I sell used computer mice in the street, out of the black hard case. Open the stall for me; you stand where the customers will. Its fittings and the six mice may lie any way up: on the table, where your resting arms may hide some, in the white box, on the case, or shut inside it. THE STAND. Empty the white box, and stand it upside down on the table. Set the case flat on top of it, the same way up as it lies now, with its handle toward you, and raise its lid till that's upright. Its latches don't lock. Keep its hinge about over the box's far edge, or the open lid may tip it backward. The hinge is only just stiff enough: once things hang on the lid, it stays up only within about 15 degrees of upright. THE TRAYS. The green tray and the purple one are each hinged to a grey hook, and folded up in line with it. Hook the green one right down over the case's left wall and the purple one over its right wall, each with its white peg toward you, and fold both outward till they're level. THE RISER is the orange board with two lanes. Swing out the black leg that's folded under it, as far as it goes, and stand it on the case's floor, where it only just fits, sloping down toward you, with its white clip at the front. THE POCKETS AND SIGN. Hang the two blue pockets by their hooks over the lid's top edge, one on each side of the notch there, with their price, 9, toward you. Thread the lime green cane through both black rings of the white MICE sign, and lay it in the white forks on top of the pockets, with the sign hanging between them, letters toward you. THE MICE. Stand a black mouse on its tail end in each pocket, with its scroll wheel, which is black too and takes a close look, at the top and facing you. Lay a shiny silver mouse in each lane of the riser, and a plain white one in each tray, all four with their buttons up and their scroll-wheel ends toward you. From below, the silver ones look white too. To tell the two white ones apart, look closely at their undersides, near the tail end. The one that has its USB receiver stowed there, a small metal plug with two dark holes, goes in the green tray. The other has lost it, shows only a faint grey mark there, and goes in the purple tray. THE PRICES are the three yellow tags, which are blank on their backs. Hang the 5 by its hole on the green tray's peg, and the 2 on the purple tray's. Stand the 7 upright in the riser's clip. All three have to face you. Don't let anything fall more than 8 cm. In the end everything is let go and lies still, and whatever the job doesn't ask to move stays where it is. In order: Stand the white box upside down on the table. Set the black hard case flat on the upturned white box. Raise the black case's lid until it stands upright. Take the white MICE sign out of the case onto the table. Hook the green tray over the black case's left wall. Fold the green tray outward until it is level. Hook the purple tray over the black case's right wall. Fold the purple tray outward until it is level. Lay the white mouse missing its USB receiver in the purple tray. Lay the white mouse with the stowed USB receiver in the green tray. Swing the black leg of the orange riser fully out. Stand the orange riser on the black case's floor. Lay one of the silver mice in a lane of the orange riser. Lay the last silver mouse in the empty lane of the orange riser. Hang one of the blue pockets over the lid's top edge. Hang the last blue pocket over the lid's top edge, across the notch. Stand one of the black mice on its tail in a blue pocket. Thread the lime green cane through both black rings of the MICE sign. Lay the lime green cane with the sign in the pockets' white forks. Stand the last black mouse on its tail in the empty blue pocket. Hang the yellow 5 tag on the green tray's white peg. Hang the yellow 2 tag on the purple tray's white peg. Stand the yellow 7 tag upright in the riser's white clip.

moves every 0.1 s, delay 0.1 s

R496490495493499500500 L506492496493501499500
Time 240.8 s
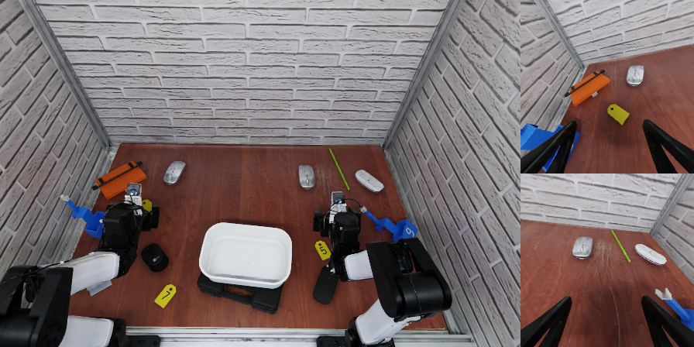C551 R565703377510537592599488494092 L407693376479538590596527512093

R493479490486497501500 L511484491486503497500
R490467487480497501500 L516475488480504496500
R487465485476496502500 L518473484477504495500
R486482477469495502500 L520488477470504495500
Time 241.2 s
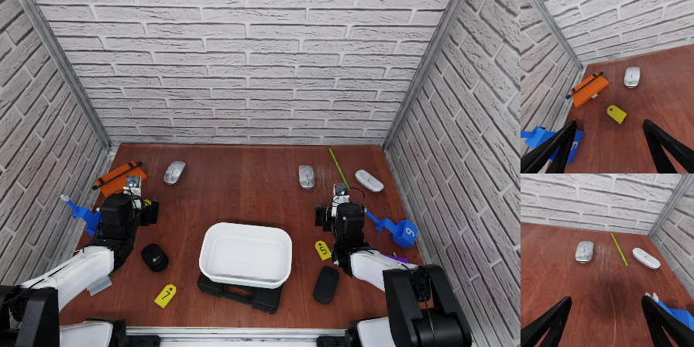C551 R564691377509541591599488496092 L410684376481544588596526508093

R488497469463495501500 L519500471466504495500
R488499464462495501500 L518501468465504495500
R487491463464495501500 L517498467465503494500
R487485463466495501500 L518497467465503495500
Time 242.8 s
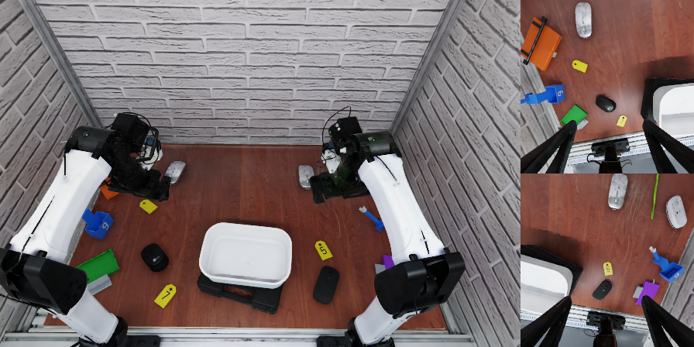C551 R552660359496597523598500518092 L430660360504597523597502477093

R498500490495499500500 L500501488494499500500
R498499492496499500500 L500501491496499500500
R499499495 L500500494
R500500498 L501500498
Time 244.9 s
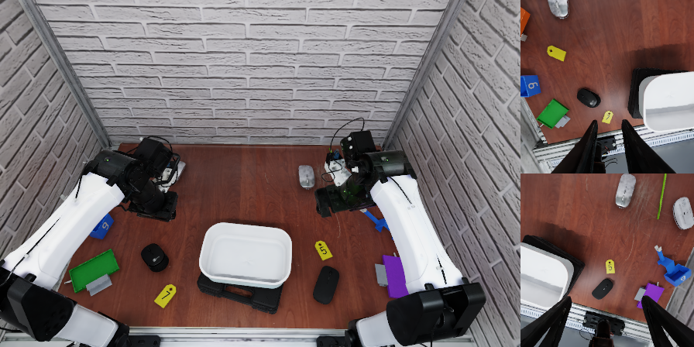C551 R553662352488595529597504526092 L443669347508598520598496479035

R502495499515494505500 L520511491507493496500
R502496500515493506500 L521513490508492496500
R504499496516493506500 L526518484508492496500
R503496499514494505500 L520513488506494497500
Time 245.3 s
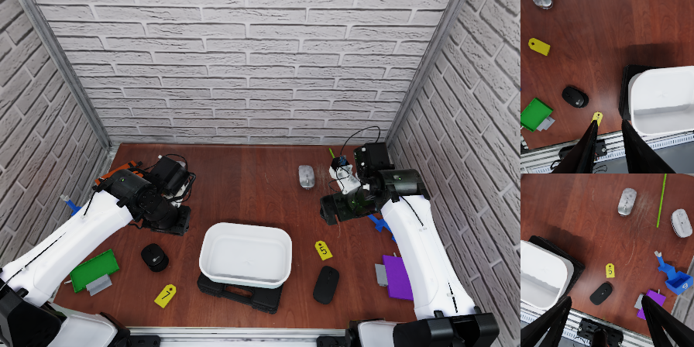C551 R555662350482590539595506531092 L452674341511597523598494481035

R501495499515493505500 L519511492507492496500
R501495500516492506500 L521513491508491496500
R503498497516492506500 L524517486508492496500
R502496498514493505500 L519513489506493496500
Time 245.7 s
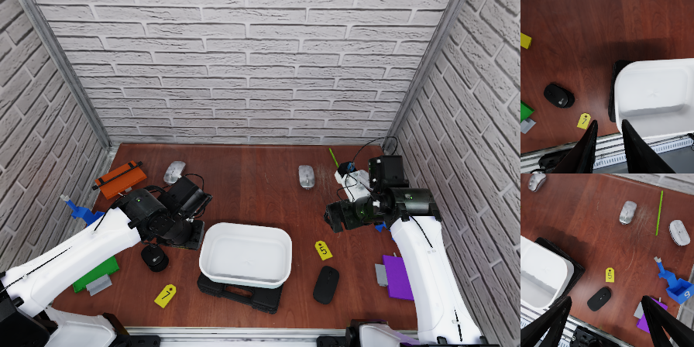C551 R557663348476585547593507535092 L461679335513595527598492482035

R501494497517491506500 L507505500506492497500
R502496495520490507500 L500500506505493498500
R504497491523489509500 L496499506504495500500
R502494491526486509500 L494500504503497501500
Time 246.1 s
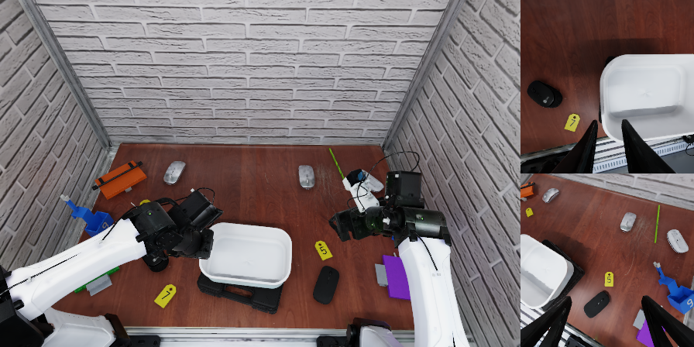C551 R560663345468576556591508540092 L466681332515594530598489486035

R500492493526485509500 L494501503503498501500
R497492494524485508500 L494501503503498501500
R495492495522485506500 L495501502
R493492496517488504500 L496500501
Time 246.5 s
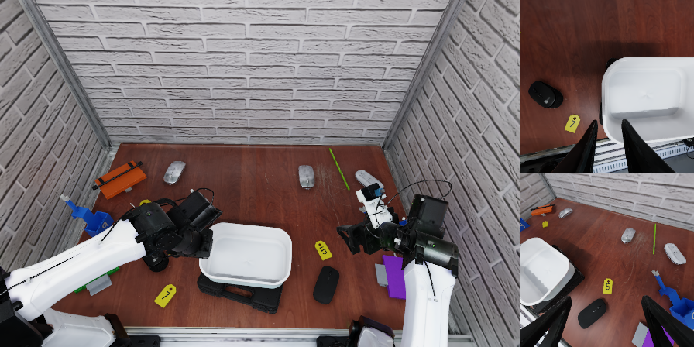C551 R563664343458561567588508548092 L465681333514594532599490487035

R494493496516489504500
R496495494515490504500
R498497492515491505500
R497497491515491505500
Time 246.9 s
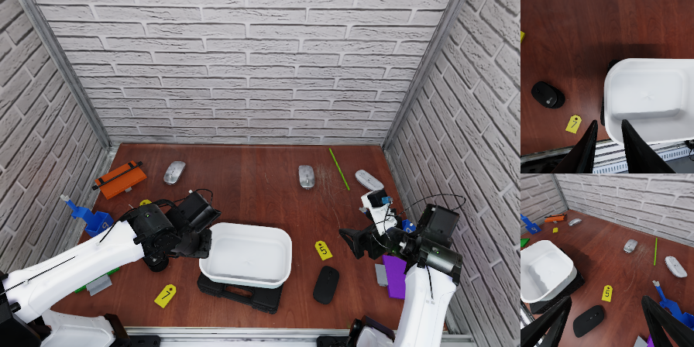C551 R564662342451550571584505555092 L464681333513593533599490488035

R494497493511492504500
R492498494507494503500
R492499496504495503500
R494501496503497503500
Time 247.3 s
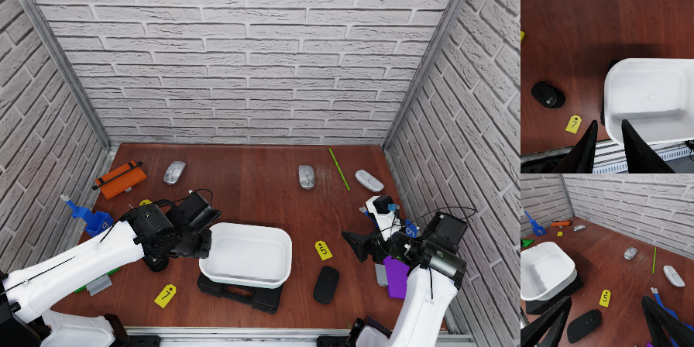C551 R564661341446543573581501559092 L464681333513593533599490488035

R495502496502498503500
R495503496501498503500
R497502497
R498500498
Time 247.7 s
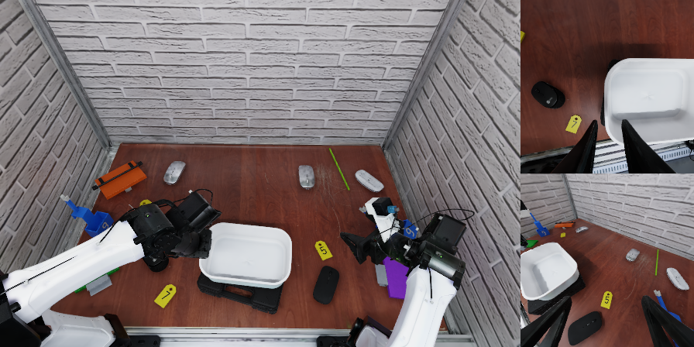C551 R563662340444541572579502561092 L464681333513593533599490488035

R499500498
hold
hold
hold
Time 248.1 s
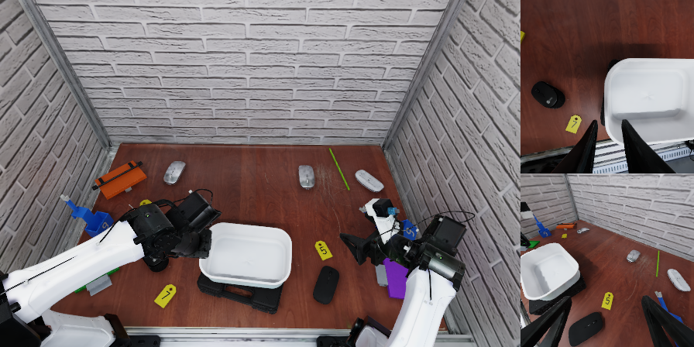C551 R562662340443540572579501561092 L464681333513593533599490488035

hold
L501512504
L501524508500500501500
L502531511
L505532515
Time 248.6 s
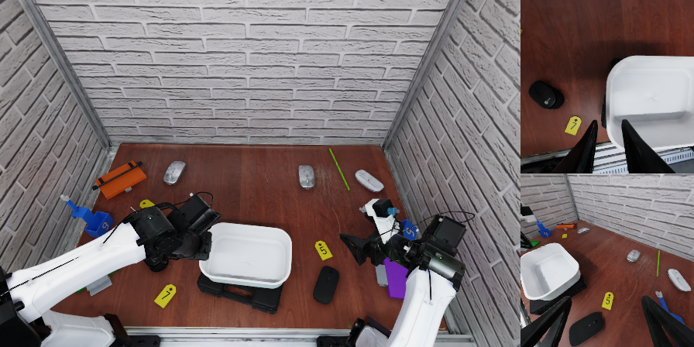C551 R562662340443540572579502561092 L464685333512594533599491488035

L508526516
L508522515
L507513511
L506507508
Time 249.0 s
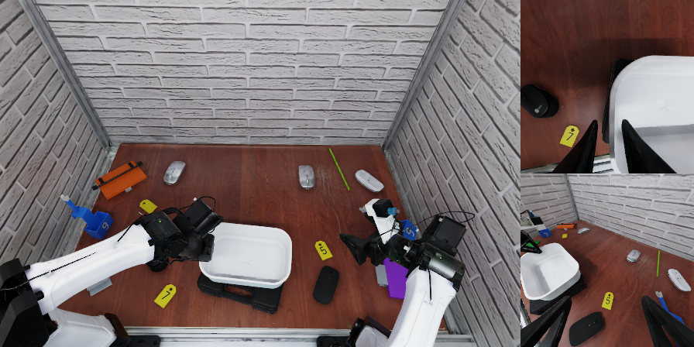C551 R562662340443540572579502561092 L464693336512594533599491489035

L504504505
L503504503
L502505502
L502505502
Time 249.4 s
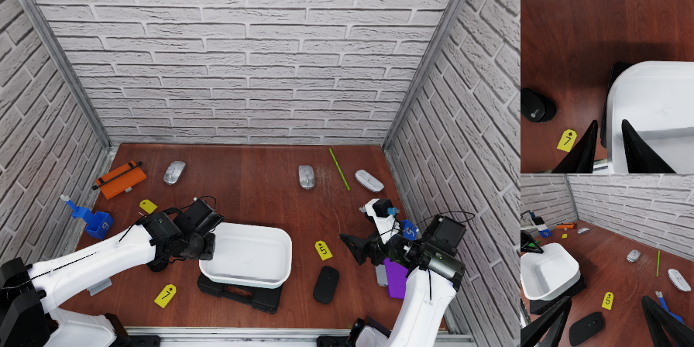C551 R562662340443540572579502561092 L465693337513593534599490489035

L501505501499500501464
L501502501500500501464
L501500501500500501485
L498500500500500502494
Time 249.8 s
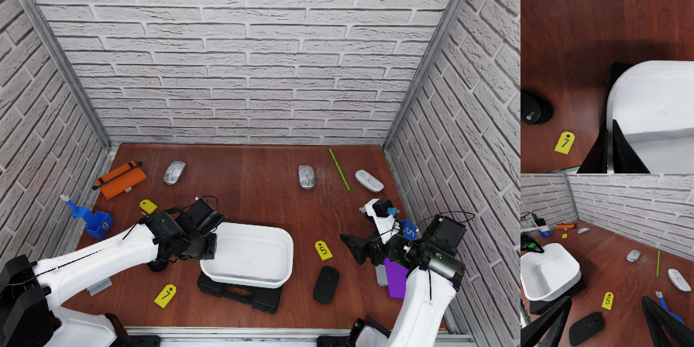C551 R562662340443540572579502561092 L466694338514593533599490488007

L497501500500500502494
L497500500500500502494
L497495500
L498490501
L498478501
L497469500
L496461499
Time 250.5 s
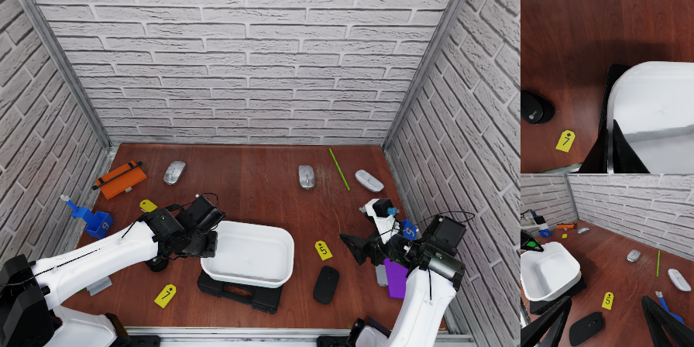C551 R562662340443540572579502561092 L466691338513593533599491488006

L498457498
L501467498
L501481497
L500493496
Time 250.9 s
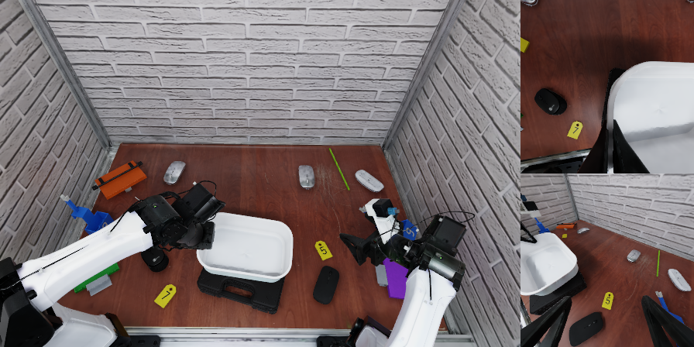C551 R562662340443540572579502561092 L465681339511594534599493488006

L502495497
L504494500501500497494
L505493501501500496494
L505493501502499496494
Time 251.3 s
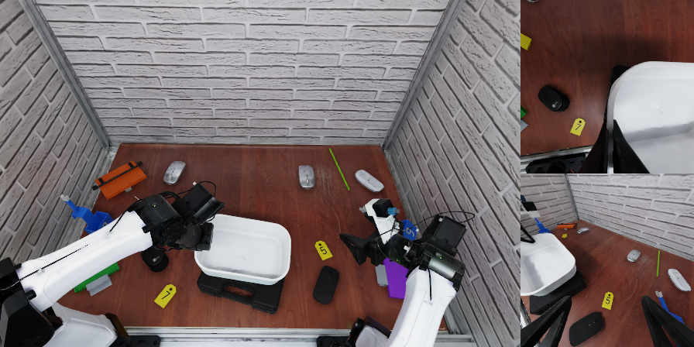C551 R562662340443540572579502561092 L464681338509594532599495488006

L505493501502500496494
L505493501502500496494
L504493502501499496494
L504494501501499497494
L504494501501499497494
L502497500
hold
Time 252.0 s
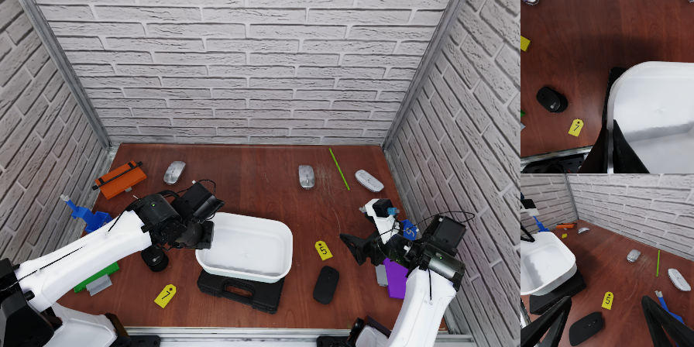C551 R562662340443540572579502561092 L465680338511594533599492488006

hold
hold
hold
hold
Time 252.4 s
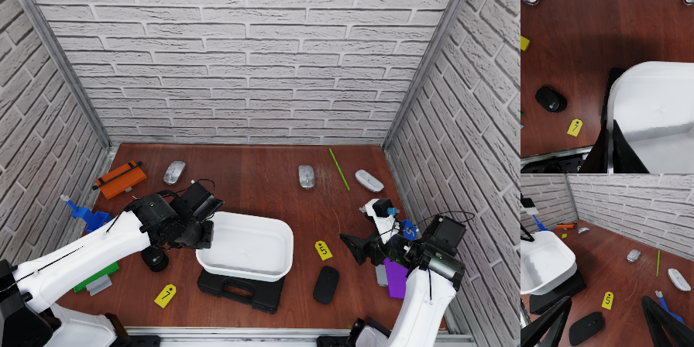C551 R562662340443540572579502561092 L465679338512593534599491489006

R496501502505498498500 L499499515500503500494
R492503504509496496500 L498496529499506500494
R490502505512494494500 L499495537499507500494
R489498507516493493500 L500498542498510501495
R489495509518492492500 L502501539497513502495
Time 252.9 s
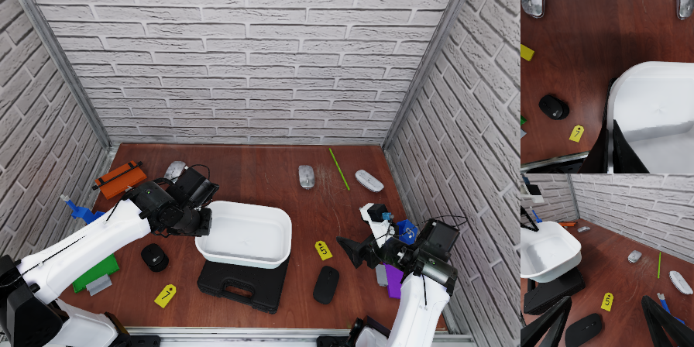C551 R561665340442538572577497563092 L464676347514593534599489489006

R489495508517493493500 L502502535496513502495
R488492508518492493500 L501502535496513501495
R488491509520491492500 L499502535495514502495
R488492508519491493500 L498504531495513502495
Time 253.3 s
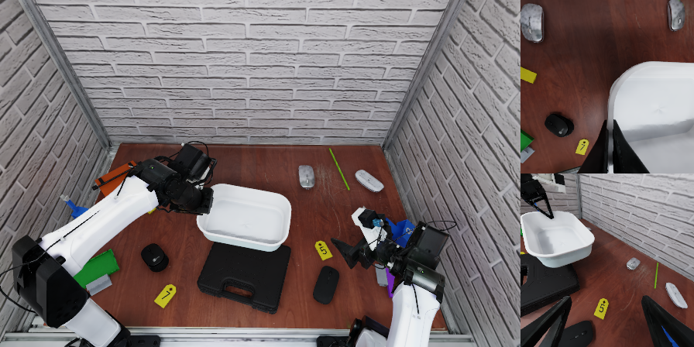C551 R558667342440533573573483567092 L464674361518593533598488481006

R487492508519491493500 L498504532494513502495
R487491508520491493500 L498505531494514502495
R487490507520491493500 L499505529493513502495
R486490507521491492500 L498509515493510502495
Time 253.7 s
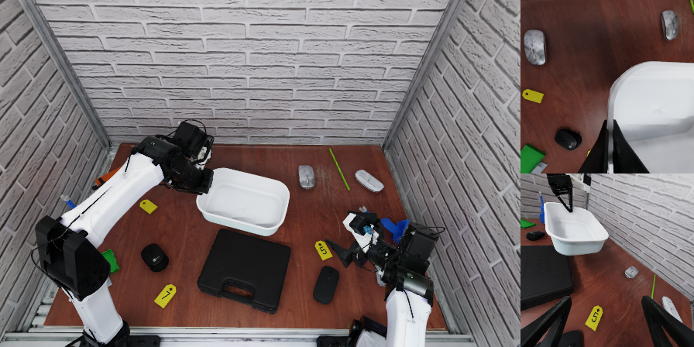C551 R554669343437527573566470569092 L464671374521592532596488474006

R484490508524490491500 L499513500493508502495
R482491508526488490500 L500514490493507502495
R482491509527488489500 L500513492494505502495
R482488509528488489500 L500512493494504501495
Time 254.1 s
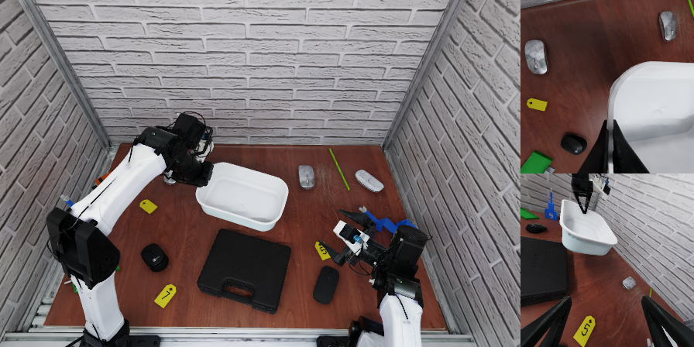C551 R549671345432520570557454568092 L463671378522593530594488469006

R482490509529488488500 L500512494494504501495
R482490508530489488500 L500512495495503501495
R482489508531489488500 L500510497496502501495
R481488508531489488500 L499506499
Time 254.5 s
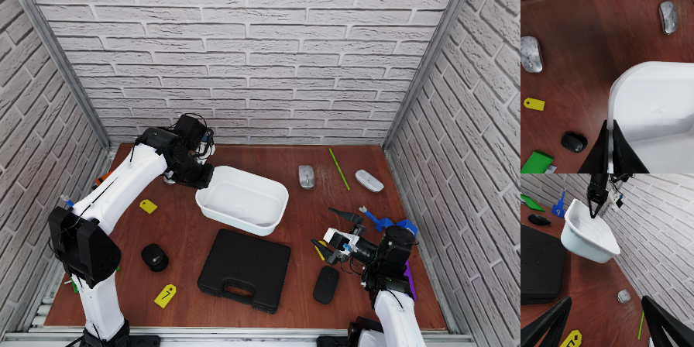C551 R544673348425513565545438564092 L464672376522594526593487467006

R482488507532489488500 L499504499
R481487506532488487500 L499502500
R481488505532488488500
R481489505532488488500
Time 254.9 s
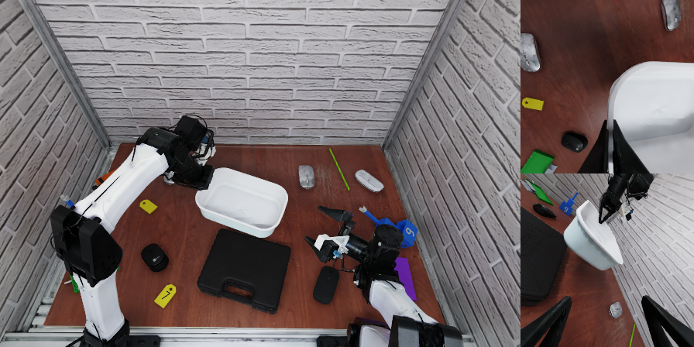C551 R539676350419508559532422554092 L463674376522595524593487466006

R481490504532488488500
R481490504533488488500
R480489504533488488500
R486487504527491492500
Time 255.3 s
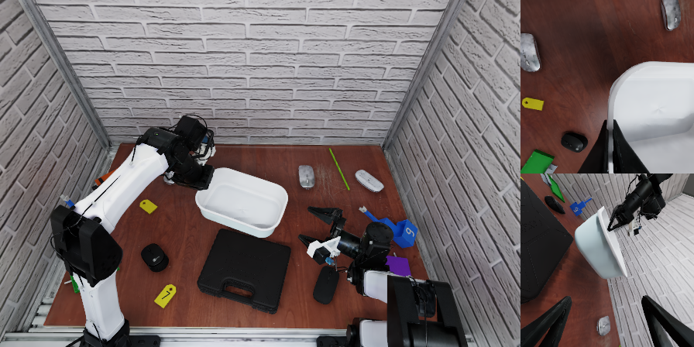C551 R533678352414505550518410540092 L463674376522595524593487466006

R487485505526492492500
R488486505524493493500
R487489505522492493500
R490491504517494495500
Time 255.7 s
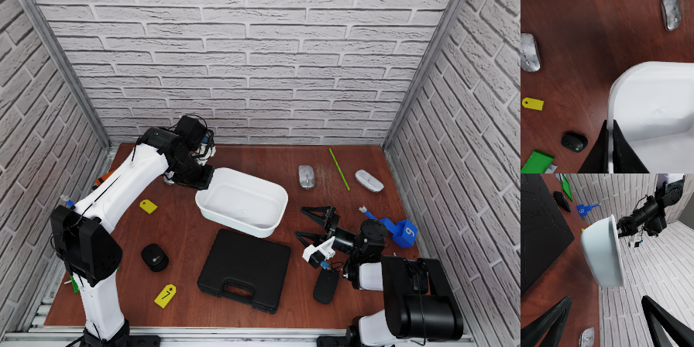C551 R530678353410502544509403524092 L463674376522595524593487466006

R491492503516495495500
R490492503515495495500
R489494504516494495500
R489495505516494495500
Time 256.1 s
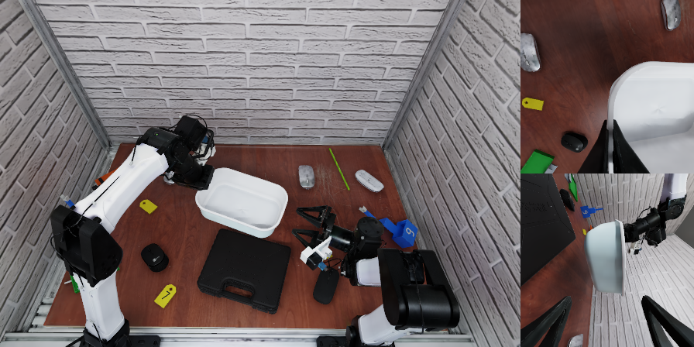C551 R528678353408502540504401514092 L463674376522595524593487466006

R491495504513495496500
R494493503510496498500
R495491502508497499500
R496492502506498499500
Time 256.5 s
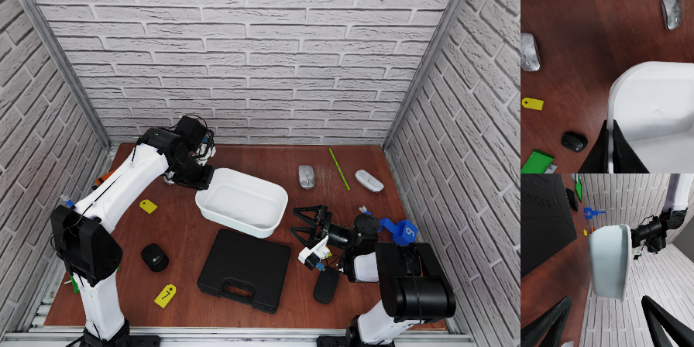C551 R526679354407502537500400506092 L463674376522595524593487466006

R497492502506499499500
R497492503505499500500
R497493502504499500500
R498495501
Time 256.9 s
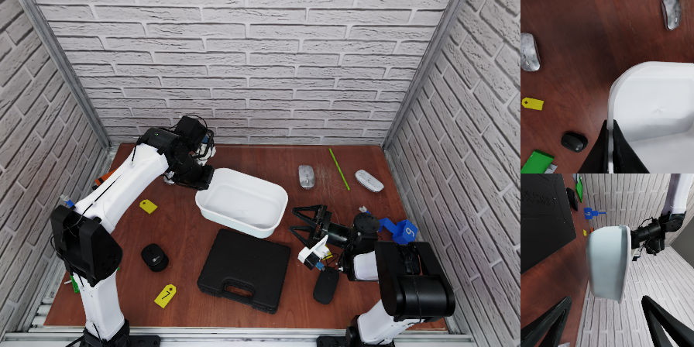C551 R525677354407502536499400503092 L463674376522595524593487466006

R499498501
hold
hold
hold
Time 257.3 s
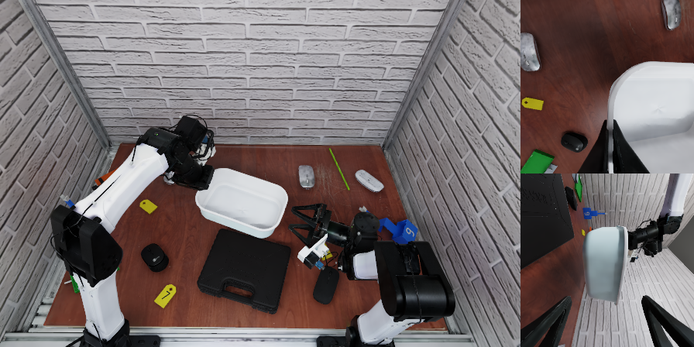C551 R525676354406501535499400501092 L463674376522595524593487466006

hold
hold
R490501501
R481502502498501501500
R481502502
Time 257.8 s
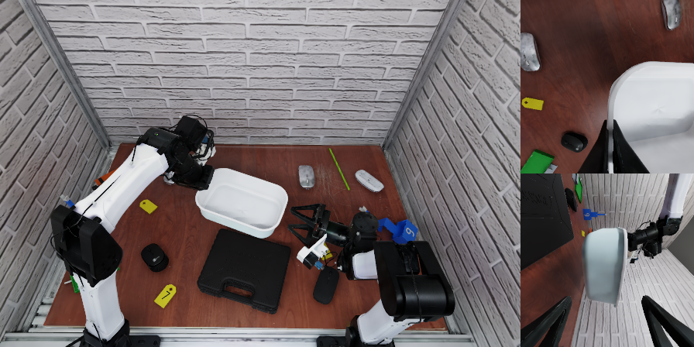C551 R523676353406501533499400500092 L463674376522595524593487466006

R485502507498504501500
R489500511499505501500
R489500511499505501500
R493500509500505501500
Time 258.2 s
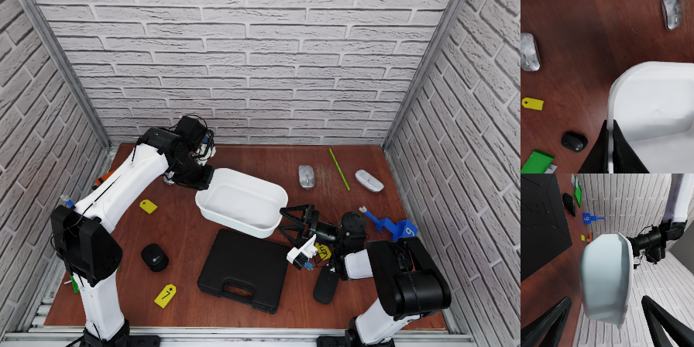C551 R516677353405501532500400502092 L463674376522595524593487466006

R495500508500504500500
R496499508500504500500
R494499508500503500500
R494501508499503500500
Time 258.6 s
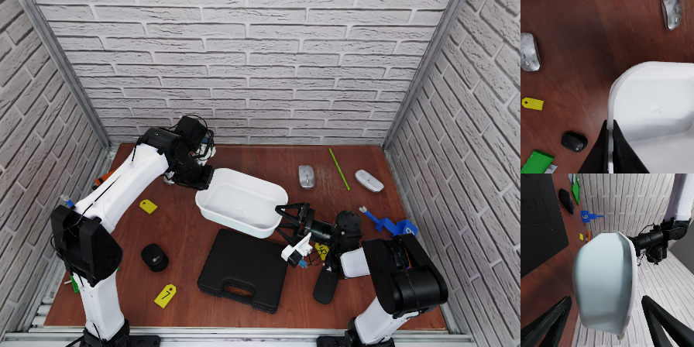C551 R514676355406500534501400501092 L463674376522595524593487466006

R494503508498503500500
R496503507498503500500
R498503506498503500500
R500503505498503500500
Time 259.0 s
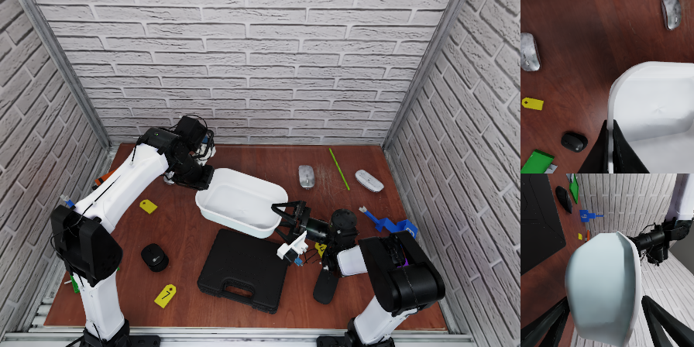C551 R511676356406499534501400500092 L463674376522595524593487466006

R501503504
R501502503
R502502503
R502502503
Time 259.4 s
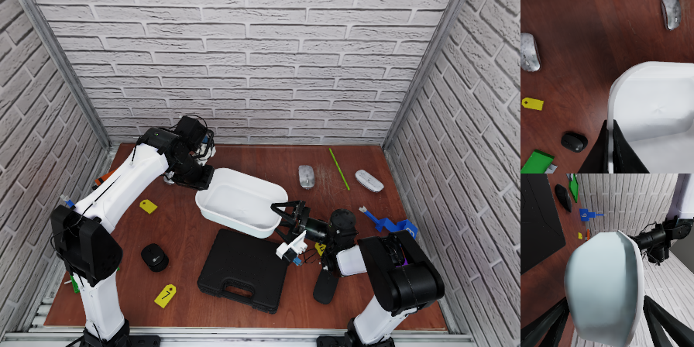C551 R511676356406500535501400501092 L463674376522595524593487466006

R501502502
R501502502
R501502501
hold
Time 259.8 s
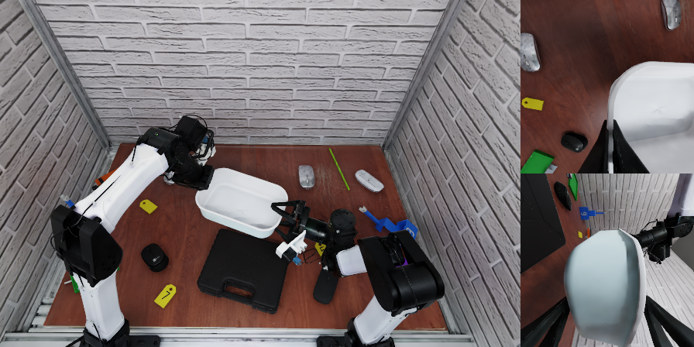C551 R511677357407500536501400502092 L463674376522595524593487466006

hold
hold
R500501500500500500460
R500500500500500500460
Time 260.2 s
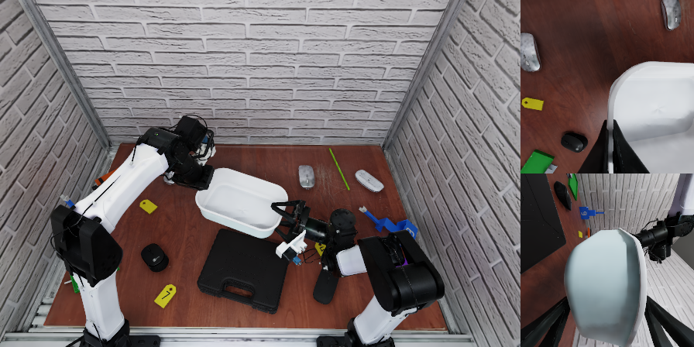C551 R511677357407500536501400502083 L463674376522595524593487466006

R500499500501499500478
R500496499503499500491
R500496499503499500491
R500496499503499500491
R500496499
R500496499
R500496499
R500496499
R499496499
R499496499
R500496499
R500496500
R500496499
R499496499
R499497499
R500497499
R500497500
R500497500 L498500500500499501530
R499497499 L498500500500499501530
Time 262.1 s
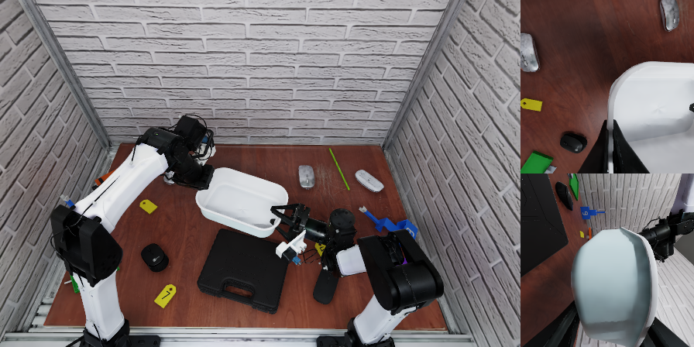C551 R511678357407501537500400504062 L463674376523594524593486466009

R500498500 L499500499500500500522
R501502502497501500490 L502499498
R501504503495502500490 L504499498
R501504503495502500490 L504499498
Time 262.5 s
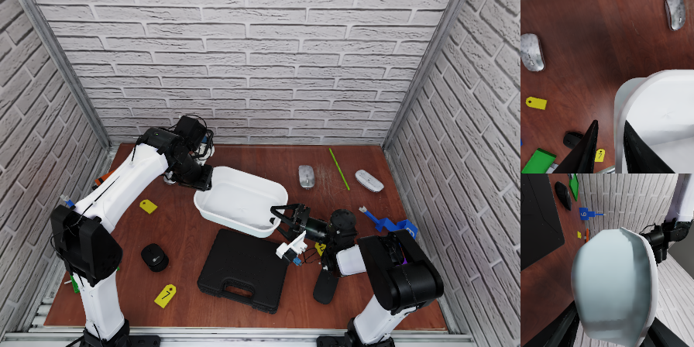C551 R511676356406499535500400498062 L462674377520595525594489467034

R501505502495501500490 L501492496
R501504502495501500490 L499485494
R500503501496501500490 L494472490501501498540
R500502501497501500490 L490459487504501497540
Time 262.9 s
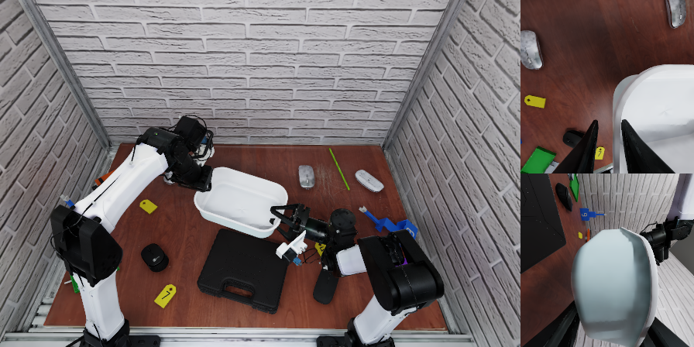C551 R511677357406500535500400500062 L462673375520595523594488467043

L489460487504501497540
L479467481510503495519
L471476476516506494510
L476485481514506495500
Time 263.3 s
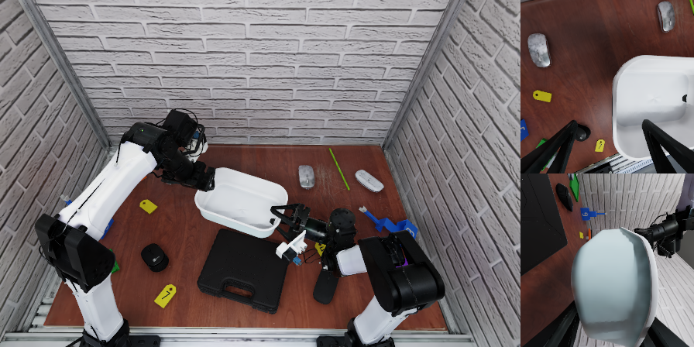C551 R511677357407501536500400503062 L458666371522594526593487467091

L479484488520507493500
L482486495524509491500
R500500500491500504490 L474494486524510491500
R500500500482500508490 L472486486527510490500
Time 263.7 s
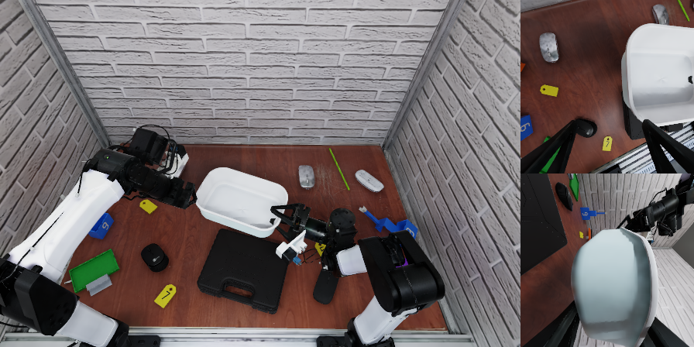C551 R511677357407501536500400503062 L447666361527589536592487462091

R500500500484500507490 L486480497524510492500
R500500500471499512490 L488481496524511493500
R500500499458499518490 L485486494524512493500
R500500499464499515490 L487491493519510494500
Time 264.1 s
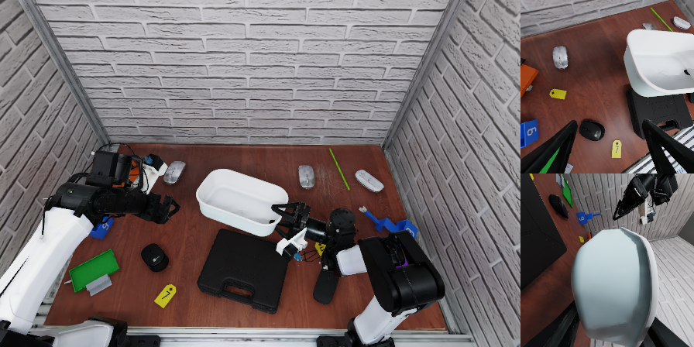C551 R511677357407501536509403524062 L438665355535579551589488456091

R500500499458499518490 L485486489522510494500
R500500499452499520490 L485483489525513494500
R499500499460499517490 L488488490520511495500
R499500499459499517490 L488486489520512496500
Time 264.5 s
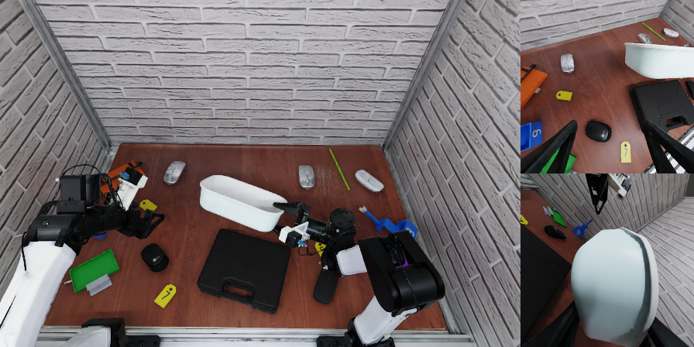C551 R511678357407500536523424561062 L429665350541568561588490453091

R500500499460499517490 L493485490520514496500
R500500499460499517490 L488489487520512496500
R500500499471499512490 L496489490517511497500
R500500499475499511490 L501488491515512498500
